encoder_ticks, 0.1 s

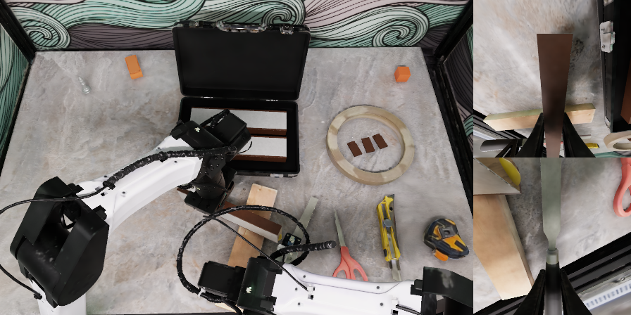R joints 74 98 60 -58 8 101, 96 -62 45, 13 -15 -98, -45 -89 7, 20. L joints -40 114 86 -61 6 -103, 277 47 67, -4 -10 -99, 89 -45 1, 22. Camera -1 7 840, 45 0 -89, 0 -100 0
2891,3162,2726,1388,2144,3197,20,1596,3345,3026,1359,2119,872,22

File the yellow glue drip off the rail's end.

2895,3153,2743,1374,2164,3197,0,1596,3346,3018,1362,2112,870,0
